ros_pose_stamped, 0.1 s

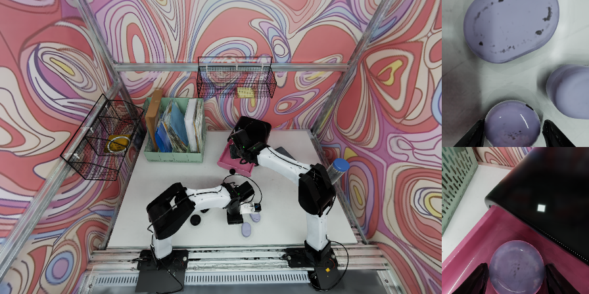R 464 -25 158, 70 12 -70, 18 -98 1, 52. L 171 -8 21, 0 -20 -98, -100 -2 0, 55. Camera -127 67 881, 64 -1 -77, -1 -100 0
right_pose: {position: {x: 0.4642, y: -0.0252, z: 0.1584}, orientation: {x: -0.918, y: -0.084, z: -0.386, w: 0.031}}
right_gripper: {position: 0.0520}
left_pose: {position: {x: 0.1708, y: -0.0077, z: 0.0215}, orientation: {x: 0.709, y: -0.698, z: 0.069, w: 0.071}}
left_gripper: {position: 0.0548}

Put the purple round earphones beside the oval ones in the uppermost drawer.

right_pose: {position: {x: 0.4664, y: -0.0194, z: 0.1583}, orientation: {x: -0.918, y: -0.087, z: -0.386, w: 0.036}}
right_gripper: {position: 0.0623}
left_pose: {position: {x: 0.1693, y: -0.0055, z: 0.0120}, orientation: {x: 0.716, y: -0.692, z: 0.064, w: 0.069}}
left_gripper: {position: 0.0341}
